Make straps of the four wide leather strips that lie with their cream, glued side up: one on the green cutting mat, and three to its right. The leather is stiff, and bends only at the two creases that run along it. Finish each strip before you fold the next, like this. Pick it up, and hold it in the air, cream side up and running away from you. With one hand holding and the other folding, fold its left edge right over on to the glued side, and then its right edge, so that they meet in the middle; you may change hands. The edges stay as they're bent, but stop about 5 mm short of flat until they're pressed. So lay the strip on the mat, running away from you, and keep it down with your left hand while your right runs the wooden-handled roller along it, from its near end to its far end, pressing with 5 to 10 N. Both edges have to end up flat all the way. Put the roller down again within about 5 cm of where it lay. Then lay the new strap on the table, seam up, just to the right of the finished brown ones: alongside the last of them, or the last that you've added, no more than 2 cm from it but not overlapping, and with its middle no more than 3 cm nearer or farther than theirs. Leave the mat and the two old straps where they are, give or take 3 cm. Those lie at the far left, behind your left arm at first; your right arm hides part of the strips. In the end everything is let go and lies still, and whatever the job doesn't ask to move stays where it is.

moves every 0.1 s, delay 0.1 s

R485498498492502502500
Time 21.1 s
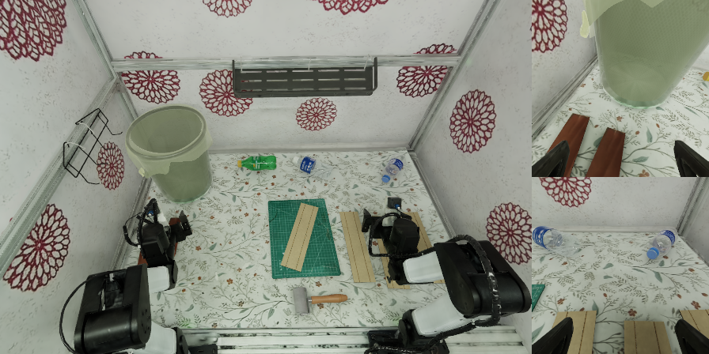C550 R594693378507531595600496494095 L417689371477532592596491527094

R471495497484503504500
R460491496478505505500
R463495494474509506500
R468513487467511504500
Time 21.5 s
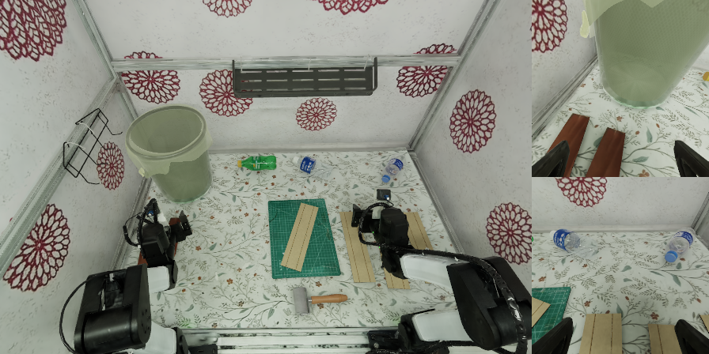C550 R582687380502538592600500498095 L417689371477532592596491527094

R471524481463512503500
R472524480463513502500
R472523479464513502500
R472521479465512502500
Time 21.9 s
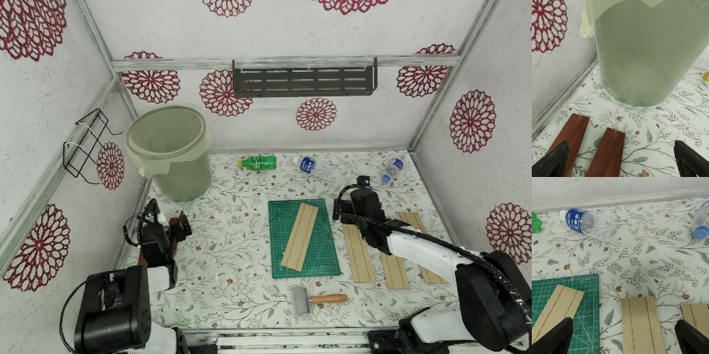C550 R567687381503563577600505492095 L417689371477532592596491527094

R472519478466512502500
R470517479466511502500
R466517478467510503500
R465517477467509503500
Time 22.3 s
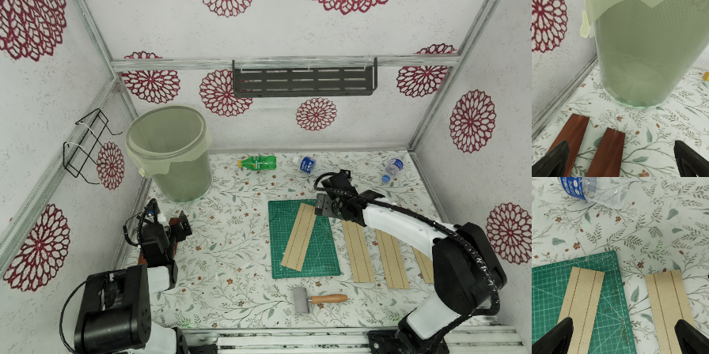C550 R554690380505583555598506483095 L417689371477532592596491527094

R467517475467508503500
R480514476474507502500
R483513476476506501500
R485512477478505500500
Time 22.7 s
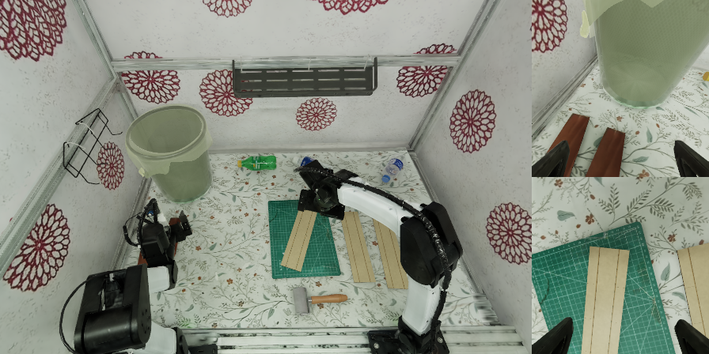C550 R543694379502594533597506476095 L417689371477532592596491527094

R481510483480505501500
R484509483483504500500
R489508482484503500500
R492506484486503499500
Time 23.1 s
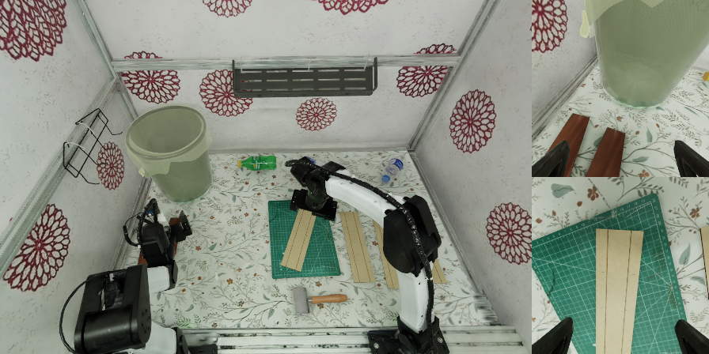C550 R536696378500598519596506472095 L417689371477532592596491527094

R493506486487503499500
R493507487488502499500
R494507487489502499500
R494506487489502498500
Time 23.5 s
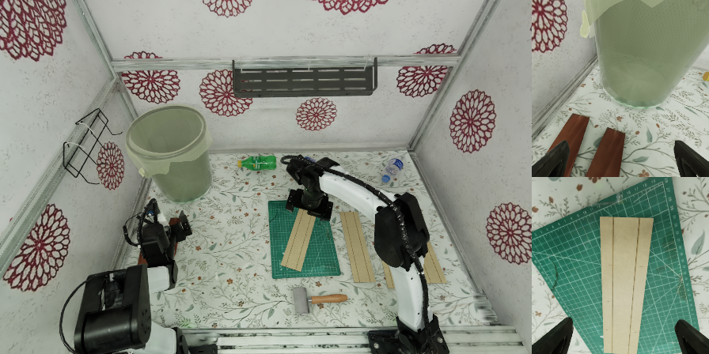C550 R533697377498599511595505469095 L417689371477532592596491527094

R493505488490502498500
R496504488492501498500
R500504488493501498500
R503503488494501497500
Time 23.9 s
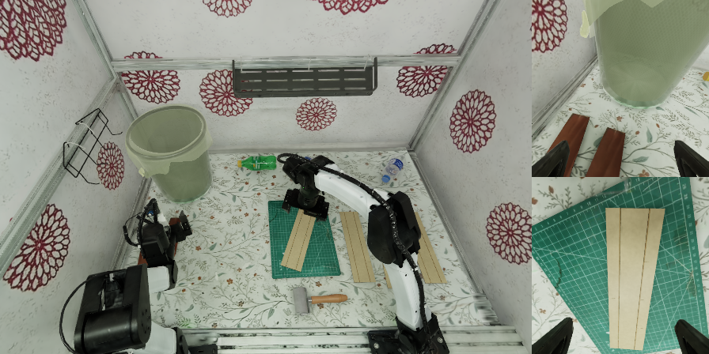C550 R530698376497600506595505468095 L417689371477532592596491527094

R503503490495501497500
R503503491495500497500
R502503492495500497500
R502503493496500498500
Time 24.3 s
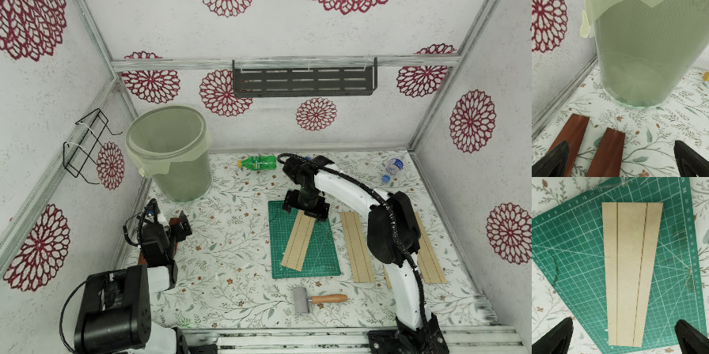C550 R531698375497600504595504468095 L417689371477532592596491527094

R501502494
R501501496
R501501498
hold
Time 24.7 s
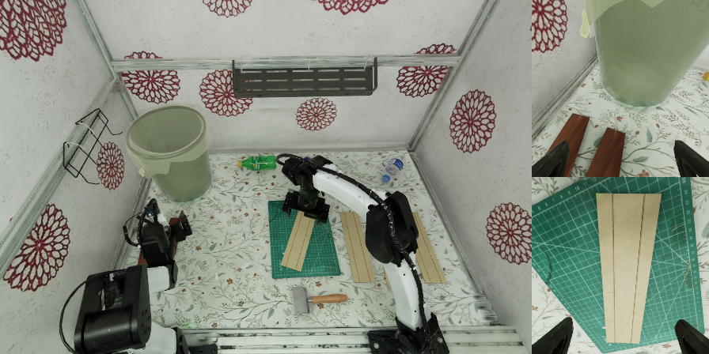C550 R531699374499600501595502468095 L417689371477532592596491527094

hold
hold
R501510501
R502520503
R502529504500501500500
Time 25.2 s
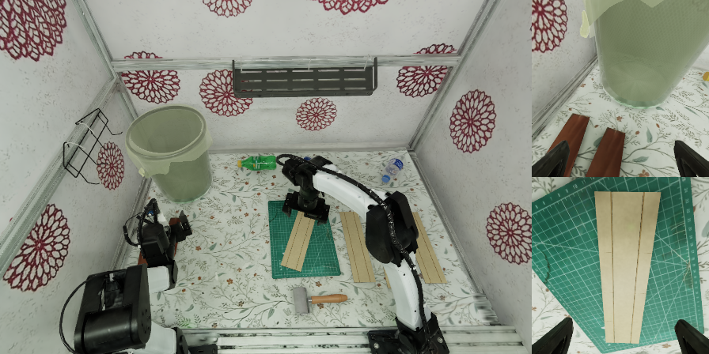C550 R531700373499600500595501468095 L417689371477532592596491527094

R500531506
R499523507
R498520508503501501500
R498516508503501502500
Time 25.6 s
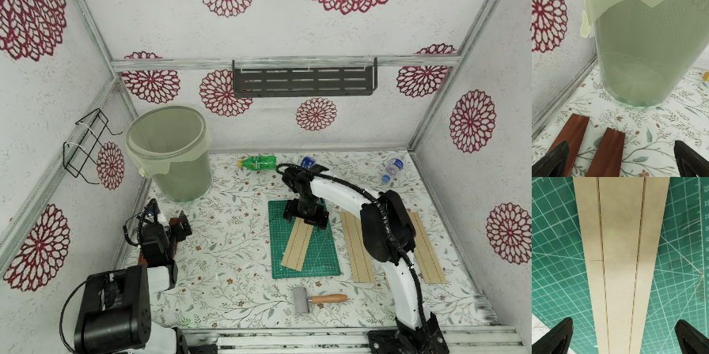C550 R532708373500600498595499468095 L417689371477532592596491527094

R499515507503501501500
R500515506
R500514506
R500512505
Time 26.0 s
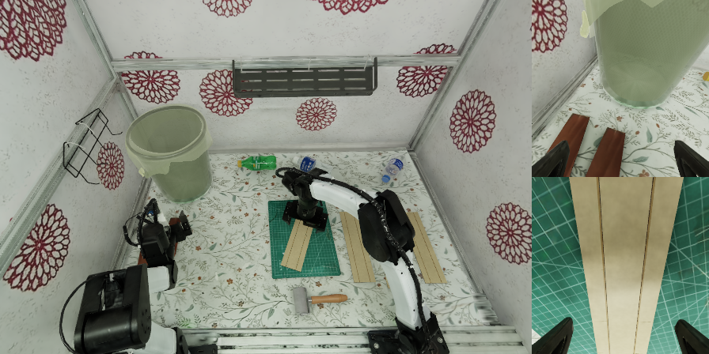C550 R531712373499600500594501467095 L417689371477532592596491527094

R501511505
R501512505
R501512504
R501511504
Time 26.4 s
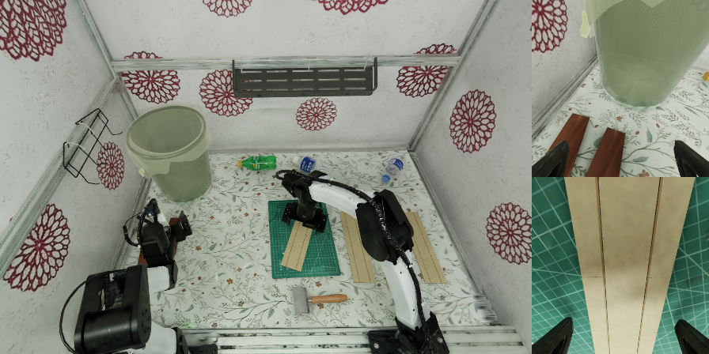C550 R531714374499600500594501467095 L417689371477532592596491527094

R501509504
R501506504
R502505503
R502504503
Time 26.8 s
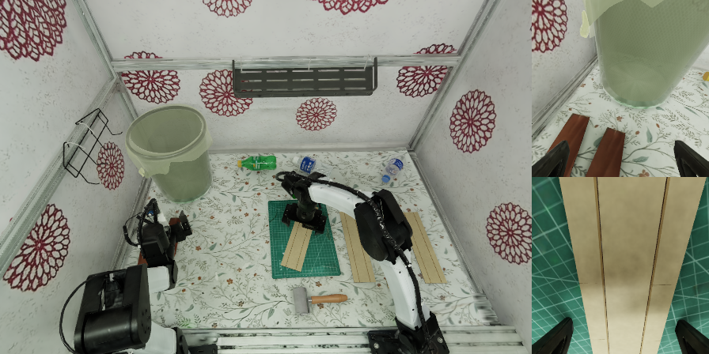C550 R531716374499600500594501467095 L417689371477532592596491527094

R502504503
R502504503
R502504503
R502504502
R502504501
R502504501500500499467 L504490490500501499460
R502504501500500499467 L509480479499501498460
R500503501500500500482 L510479477499501498468
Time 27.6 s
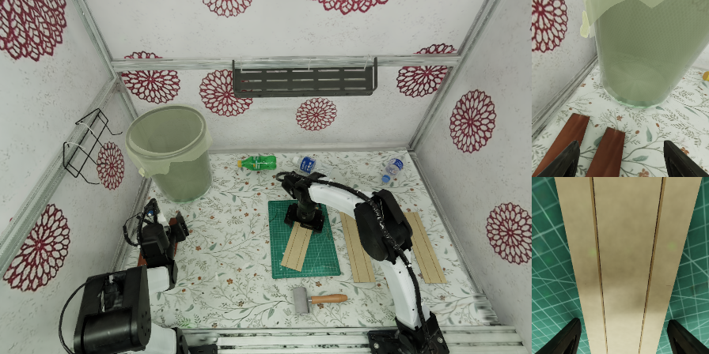C550 R531716374500600500594501467073 L418687370477532592596491527065

R500504501500500500495 L516483477495505492487
R500503501500500500495 L523496477488509485493
R500503501500500500495 L532500478484514480500
R500503501500500500505 L537494482485516477500
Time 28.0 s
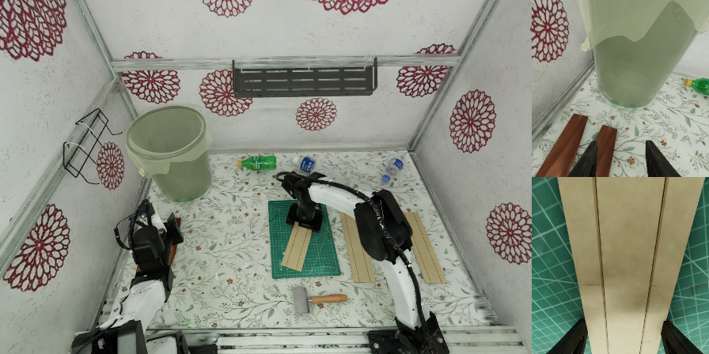C550 R531716374500600500594501467067 L422677363483531593596486522043

R500496501 L540498485483516476500
R500488500 L543503484482517475500
R498474498500499501500 L544504486483516475500
R496459497501498502500 L543502487485515476500
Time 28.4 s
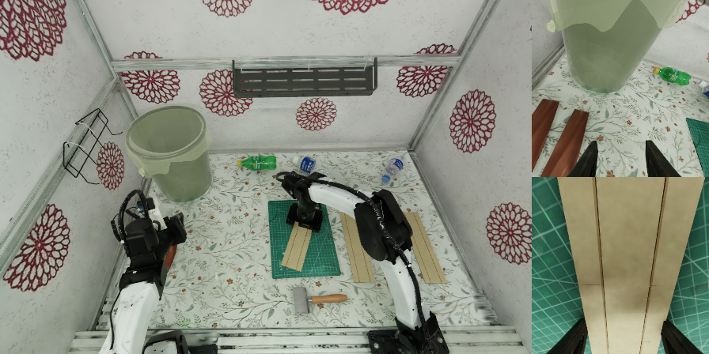C550 R531716374500600500594500467067 L431672360504543590594468511043

R496455497501498502500 L537500490488513481500
R491447491501494505500 L534498493490512483500
R487441484502489508500 L532497495491511483500
R483433479502485511500 L533496496491511483500
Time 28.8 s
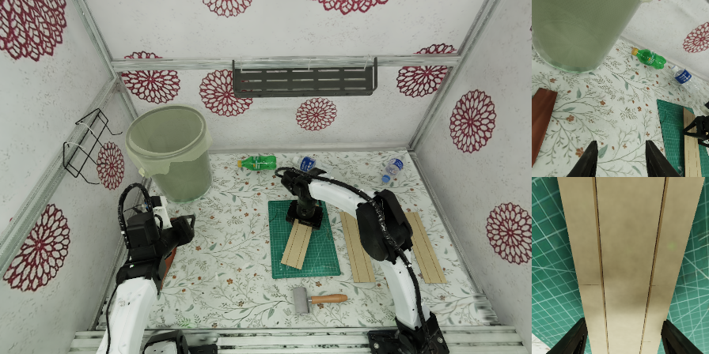C550 R531711373500600499595500468067 L441672357522550584588453505043

R476430475504482514500 L534495497491512483500
R474432472504481514500 L534494498492512483500
R473437470503481514500 L534493499492512483500
R472443467502481514500 L534493499492511482500
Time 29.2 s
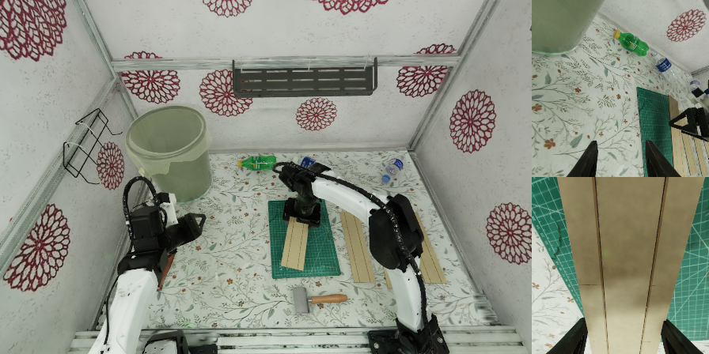C550 R525698368491600501598509482067 L450671357538552576581441500043

R472445466502481514500 L534492499492511482500
R471444466503482515500 L534492500493511483500
R471443465503485513500 L533493500493512483500
R470443465503489511500 L533492501493512483500
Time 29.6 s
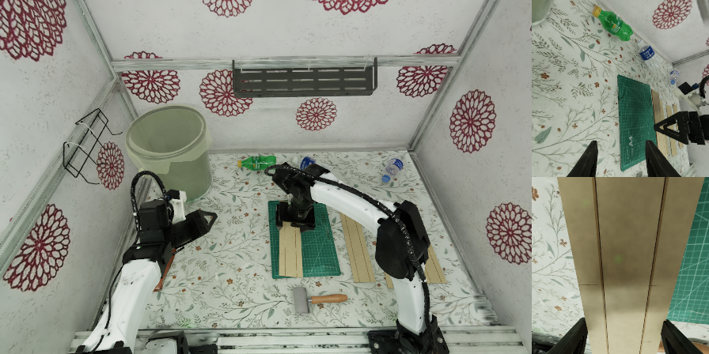C550 R516690359482598498598518498067 L459671357553551568571429498043

R470444465503492509500 L532491502494511483500
R479453472502495508500 L525489502497509487500
R489461479501498506500 L530488504496510484500
R497466486501500505500 L535488507495512481500
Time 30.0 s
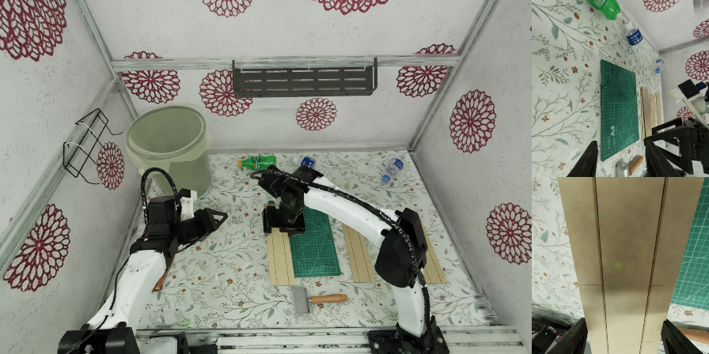C550 R507683351478597498597522508067 L467671358565548558560420499043

R499468490501501505500 L543489509493515478500
R499469493502501506500 L545490509493516476500
R499470494502500506500 L545489511493516476500
R499470494502500506500 L544488513494516475500
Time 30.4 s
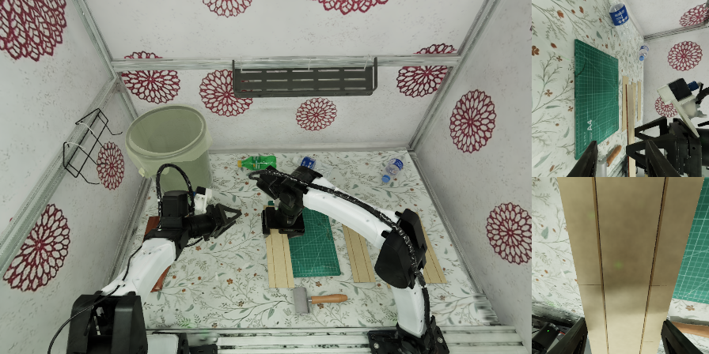C550 R507682350478598497597522506067 L479673360580540545544410501043

R499470494502500506500 L543488511497512481500
R499470494502500506500 L539489507500508487500
R499473495503499506500 L529487504503505492500
R499480495502499504500 L523490504503503494500
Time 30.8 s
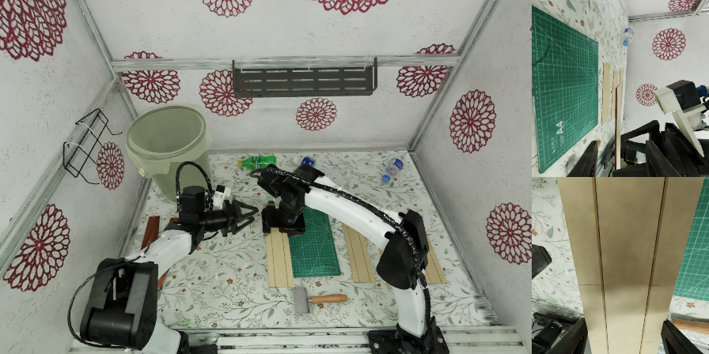C550 R507678349476597498597524506067 L492673362590528534529404503043

R500492497 L519497505501501496500
R499501498 L519501504
R500506500 L516502503
R500506500 L511502504
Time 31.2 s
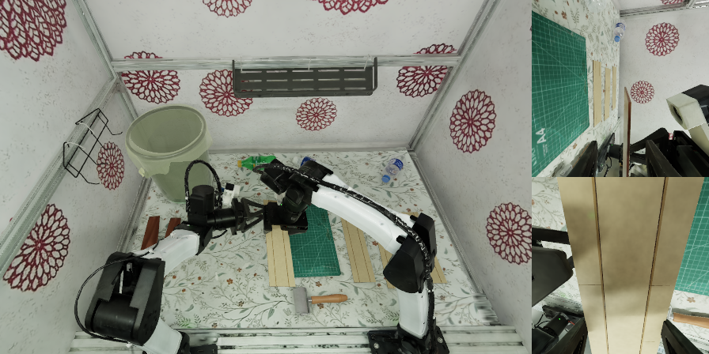C550 R507673348473596499596527507067 L498672363592525532526403501043

R499506501 L509502504
R499506501 L509503504
R499506501 L510504503
R500505501 L510503503
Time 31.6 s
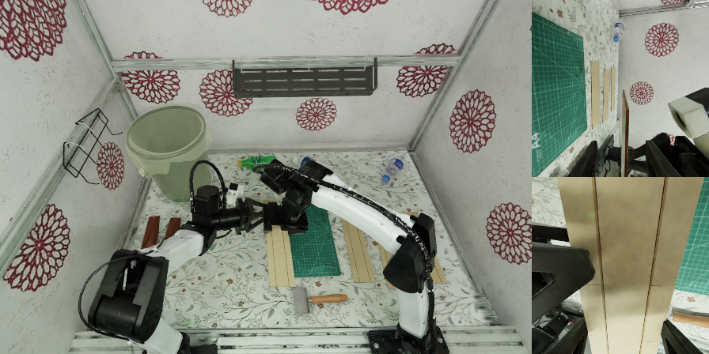C550 R507673348473596499596527507067 L501672363591524532525403501043

R500505501 L510503503
R500505501 L507502503
R500504501 L504501503
R500503501 L502500503
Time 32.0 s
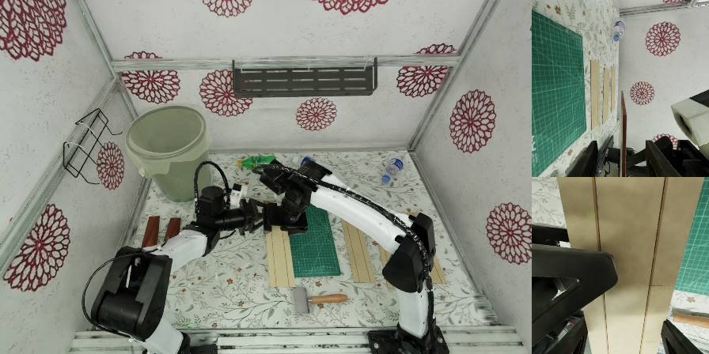C550 R507674348474596499596526507067 L503673363591524533525403502043

L502500502
L502500502
L502500502
L502500502
L502500502
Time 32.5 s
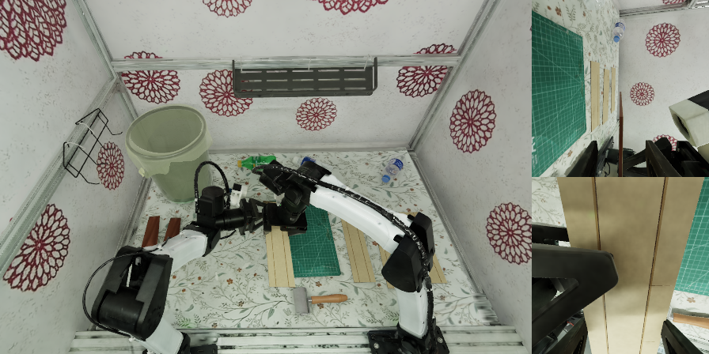C550 R506674348474596499596526507067 L503673364591524533525403502043

L501498501
L501498501
L500498501
hold
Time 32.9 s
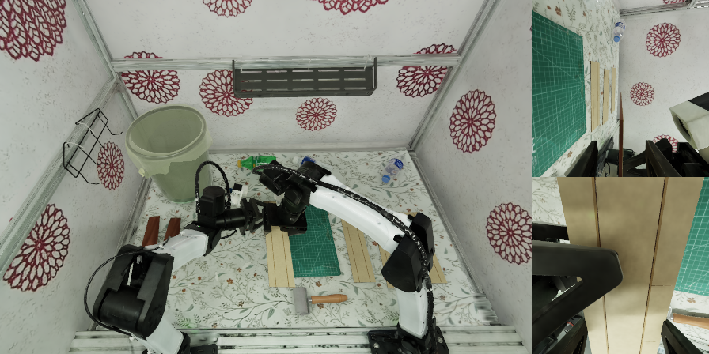C550 R506674348474596499596526507067 L503673364591524533525403502043

hold
hold
hold
L500500499500500500460
L500500500500500500460
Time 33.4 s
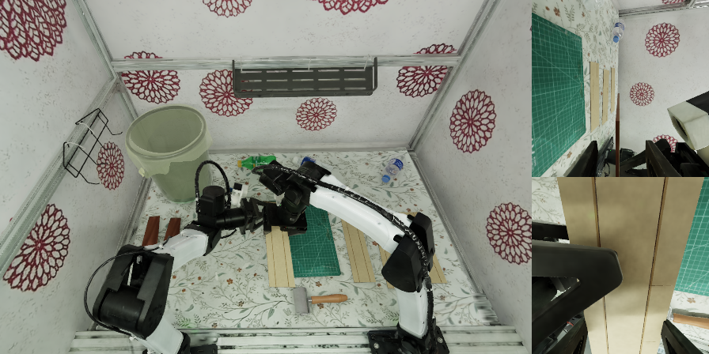C550 R506674348474596499596526507067 L503673364591524533525403501031

L500500500500500500481
L500498499
L500498499
L500498499
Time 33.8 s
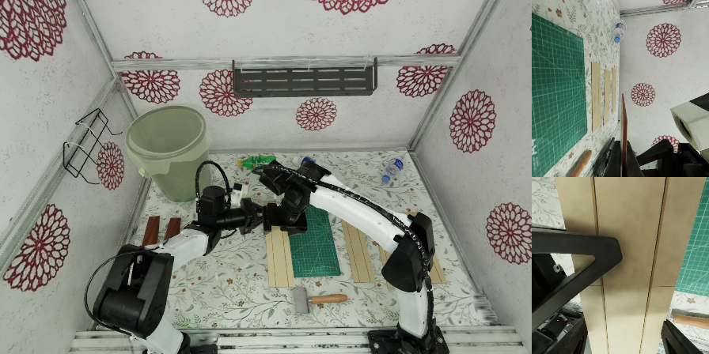C550 R507674348474596499596526507067 L503674364591525533526403501002

L500498499
L500498499
L500498499
L500498499
L500498499
hold
L500498499
hold
R500500499500500500528
R500500499500500500528
R500500499500500500517
hold
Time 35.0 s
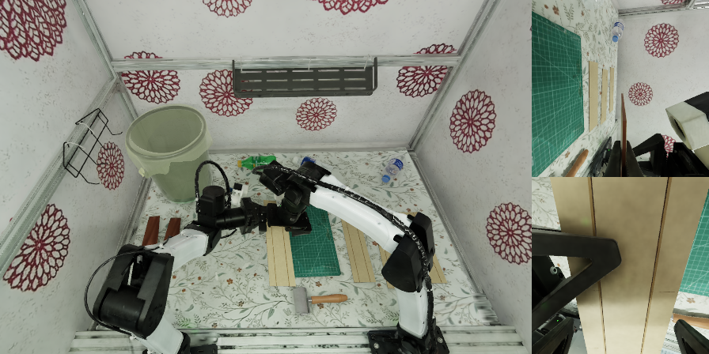C550 R507675348474597499596526507094 L504673364592523532524403503002

L500503500
L499502500
R501492500500501504500 L499504500
R503486500500501507500 L498506500
R505483500501503515500 L499506500501500499499
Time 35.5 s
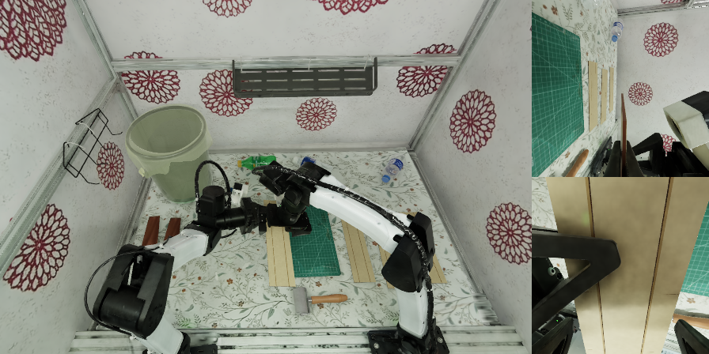C550 R507675347474597498596526507094 L504673364592523532524403502002

R505478500502504522500 L499507499500500497499
R504477503504505528500 L500507499500500496499
R497477508505505532500 L500508500499500495499
R495483509505506532500 L499509501498500495499
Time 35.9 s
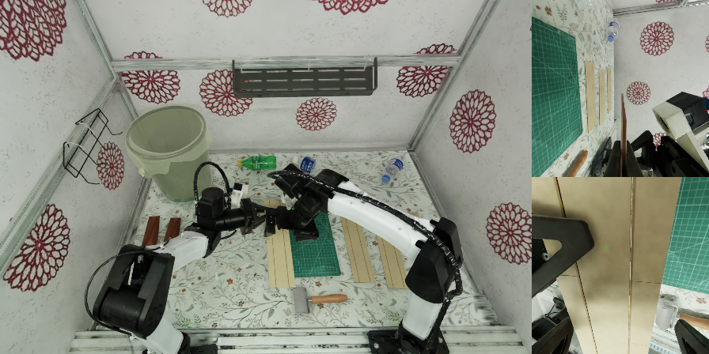C550 R510675345459591498591541504094 L504672363592520533521402498002

R492484510504506533500 L499511501497500494499
R488482510505505534500 L498510502497500494499
R486478510506505535500 L498509502497499494499
R486476511507505536500 L498508502498499494499
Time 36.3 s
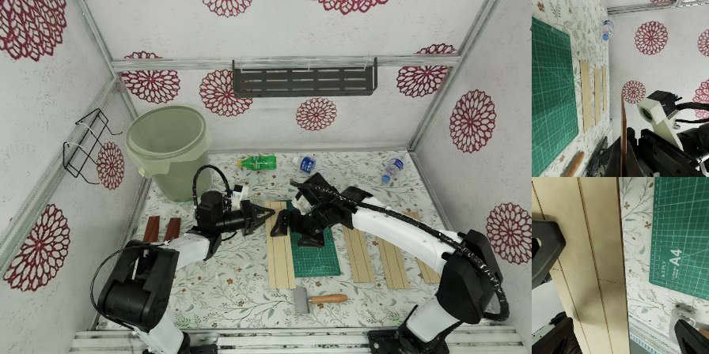C550 R513678345438579501579562497094 L504673363594515532516401498002

R487475511507505536500 L498508502498499494499
R487473512508504536500 L498508502498500494499
R486471512509504537500 L498508502498499494499
R486470511509504537500 L498507502498499494499
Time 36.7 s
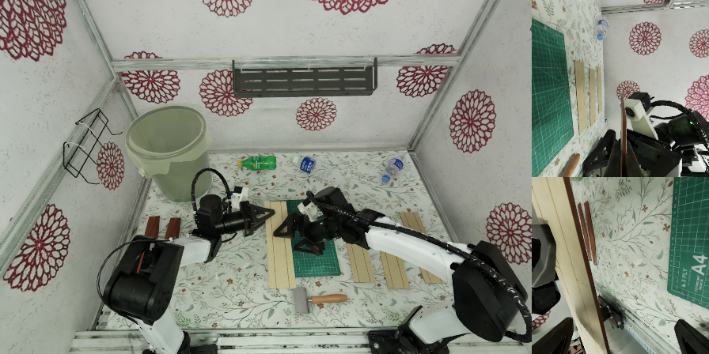C550 R512681344420560507559580493094 L504673363594509532510401498002

R487468511510504537500 L498508502498499495499
R488465511510504538500 L498508502498499495499
R490464512511504538500 L498508502498499494499
R492468511510504537500 L497509501497499494499
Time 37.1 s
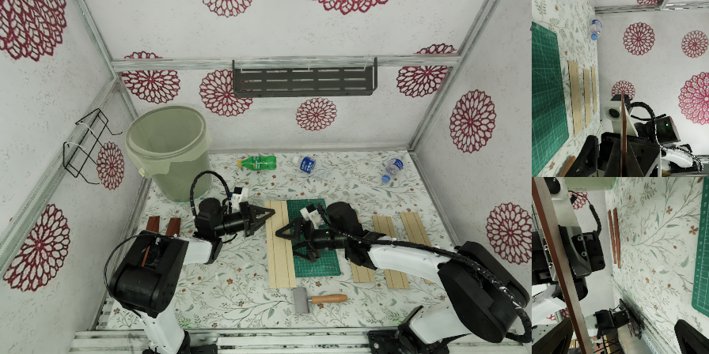C550 R511682345407535513535593492094 L504673363595504532505400497002

R494467510511504537500 L497509502497499494499
R495462508511503530500 L497507502497499496499
R497458507512502523500 L497506502498499497499
R499459505511501516500 L497506501
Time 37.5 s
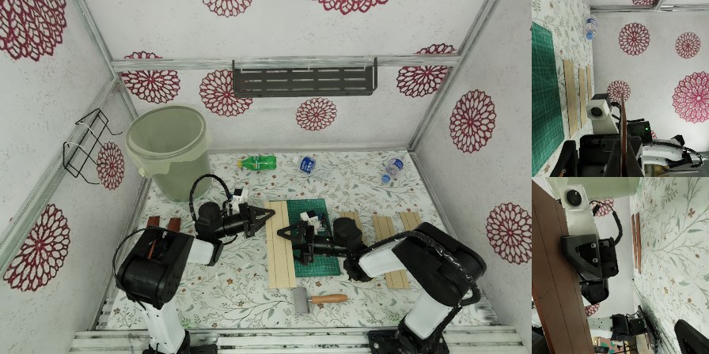C550 R509682347402510518509599493094 L505673363595499531500400497002

R500468504509501511500 L497509502497499499499
R501479503506501507500 L498510502496499500499
R501484503505501505500 L499507501497499501499
R501488503504501504500 L500503500
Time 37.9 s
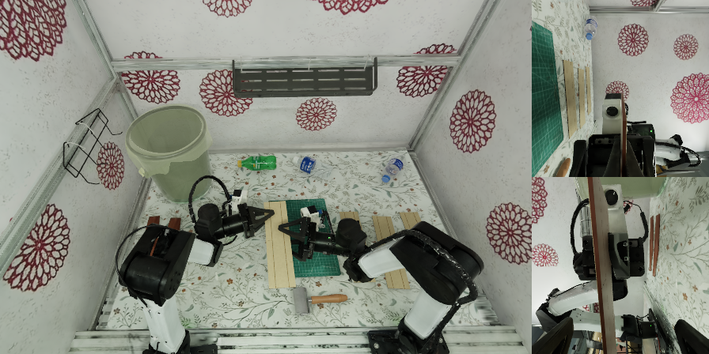C550 R509676347402502518502600499094 L504675364595498532499400499002

R501491502503501502500 L500502500
R501494502
R501497502
R501497502
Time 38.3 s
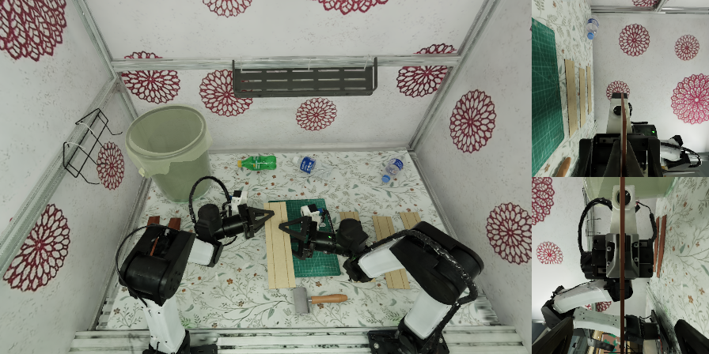C550 R509675347402500519500600500094 L504675364595499532499400500002

R500498501
hold
L500498500
L500498500
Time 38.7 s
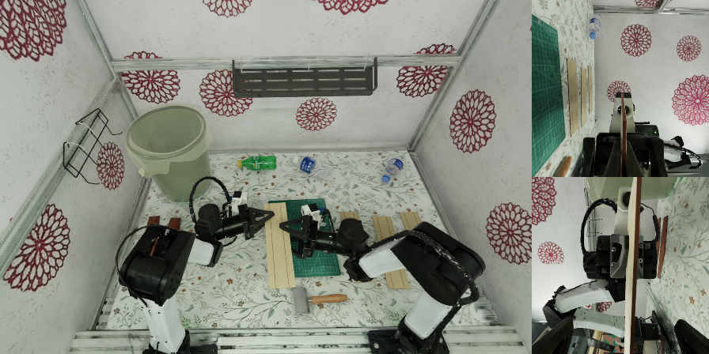C550 R509674347402499519500600501094 L504676364595500532500400501002

L500497500
L500497500
L500497500
L500497500
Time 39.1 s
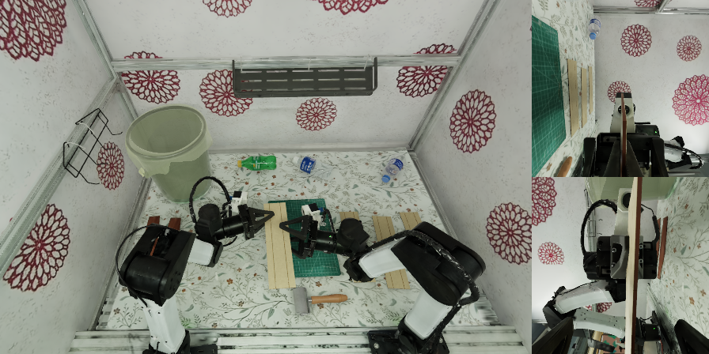C550 R509674347402500519500600501094 L504676364595500532500400500002

L500498500
hold
hold
R499499500500499501460
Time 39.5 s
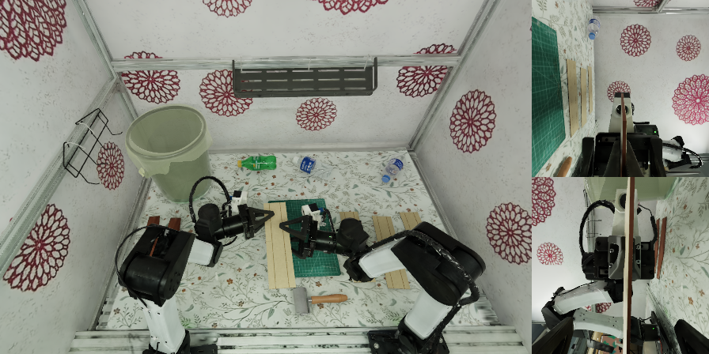C550 R509674347402500519500600501094 L504675364595500532500400500002

R500499500500499501460
R500499500500499501460
R500500499499499500460
R500500499499499500460
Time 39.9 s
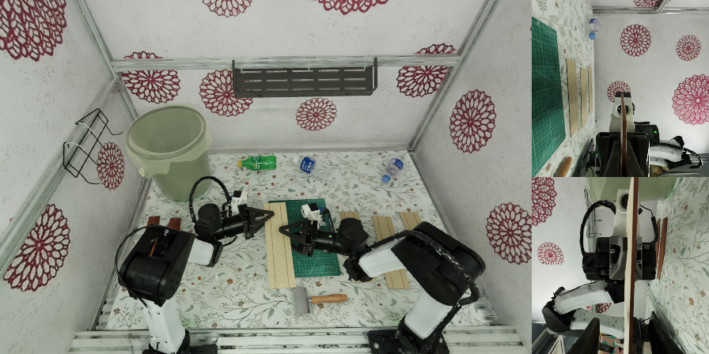C550 R509674348402500519500600501036 L504675364595500532500400500002

R500500500499500500474
R500500500499500500492
hold
hold
